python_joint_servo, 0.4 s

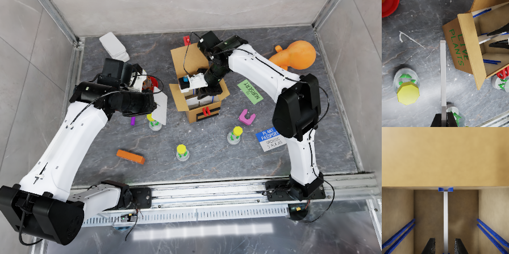R joints 33 129 113 -66 -25 -71, 357 13 103, -13 42 -90, 96 26 -1, 21. L joints -16 76 65 -56 18 -19, 278 172 188, 27 -40 -87, -6 -91 40, 3. Camera -21 53 804, 34 0 -94, -5 -100 -2
right.servo_j([0.582, 2.256, 1.975, -1.153, -0.438, -1.235])
right.gripper.move(0.021)
left.servo_j([-0.277, 1.335, 1.137, -0.977, 0.310, -0.335])
left.gripper.move(0.003)

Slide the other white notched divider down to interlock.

right.servo_j([0.581, 2.256, 1.914, -1.085, -0.437, -1.238])
right.gripper.move(0.020)
left.gripper.move(0.000)
